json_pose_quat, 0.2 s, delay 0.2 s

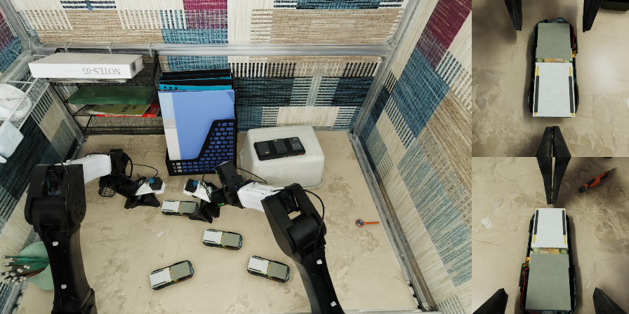R 379 94 28, -1 81 -58, 100 0 -1, 81. L 381 225 26, -2 -66 -75, -100 1 2, 0. Camera -101 -67 879, 64 3 -77, 6 -100 1
{"right": {"position": [0.379, 0.094, 0.028], "rotation": [0.327, -0.631, -0.627, -0.320], "gripper": 0.081}, "left": {"position": [0.381, 0.225, 0.026], "rotation": [0.260, 0.661, -0.661, 0.242], "gripper": 0.000}}

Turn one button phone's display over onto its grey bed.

{"right": {"position": [0.378, 0.091, 0.022], "rotation": [0.323, -0.638, -0.624, -0.316], "gripper": 0.080}, "left": {"position": [0.380, 0.225, 0.020], "rotation": [0.261, 0.658, -0.663, 0.244]}}
